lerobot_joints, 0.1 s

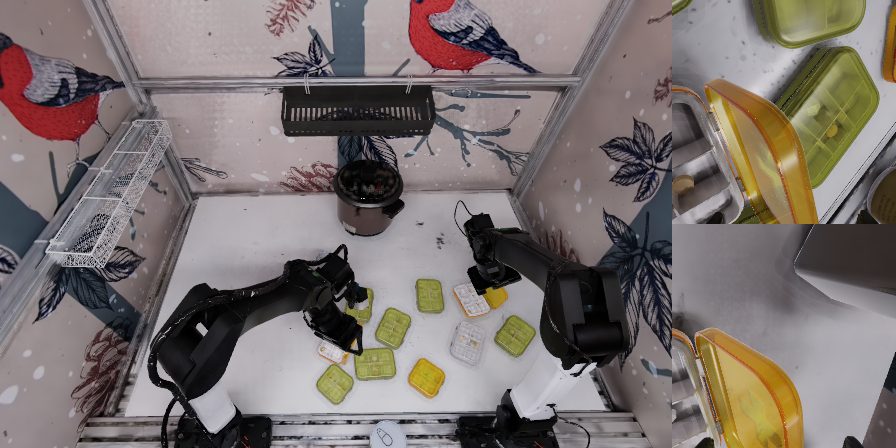R joints 4 101 68 -52 28 -8, 333 -362 70, 10 -46 -88, 15 -87 47, 59. L joints -42 97 61 -48 32 -5, 173 33 70, -27 -44 -85, -55 -66 52, 59. Camera -133 59 872, 65 0 -76, 0 -100 -1
{"right_j1.pos": 3.6, "right_j2.pos": 100.9, "right_j3.pos": 67.9, "right_j4.pos": -52.4, "right_j5.pos": 28.1, "right_j6.pos": -8.2, "right_grip.pos": 65, "left_j1.pos": -41.7, "left_j2.pos": 97.1, "left_j3.pos": 60.9, "left_j4.pos": -48.3, "left_j5.pos": 32.4, "left_j6.pos": -4.5, "left_grip.pos": 65}

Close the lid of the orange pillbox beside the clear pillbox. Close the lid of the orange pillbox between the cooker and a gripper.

{"right_j1.pos": 1.7, "right_j2.pos": 101.1, "right_j3.pos": 70.1, "right_j4.pos": -55.1, "right_j5.pos": 16.1, "right_j6.pos": -15.0, "right_grip.pos": 66, "left_j1.pos": -45.8, "left_j2.pos": 98.1, "left_j3.pos": 65.7, "left_j4.pos": -51.8, "left_j5.pos": 20.1, "left_j6.pos": -14.5, "left_grip.pos": 66}
